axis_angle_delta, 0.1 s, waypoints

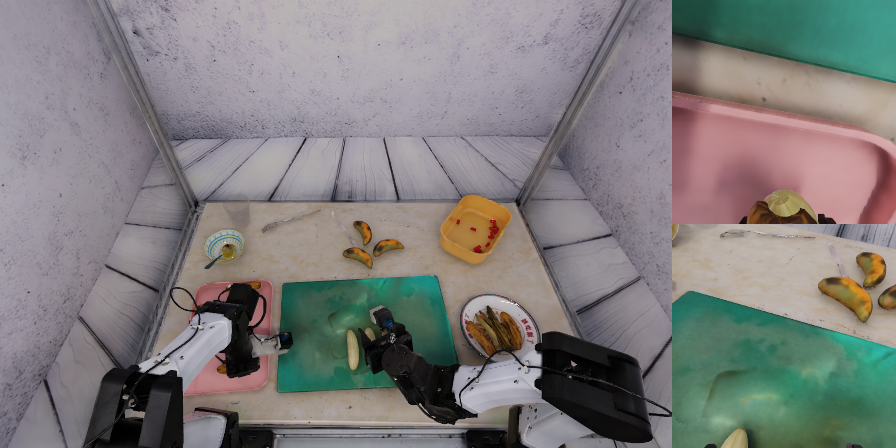R 229 -17 112, 85 39 -35, 42 -91 3, 52. L 172 280 40, 2 0 -100, -96 -27 -2, 24. Camera -133 63 888, 66 1 -75, 0 -100 -1

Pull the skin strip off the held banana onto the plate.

right position: 0.0 0.0 0.0; rotation: 0.50 0.58 -0.64 0.4; gripper: 5.2
left position: 4.6 -8.0 4.9; rotation: 0.00 0.03 1.00 26.4; gripper: 2.3
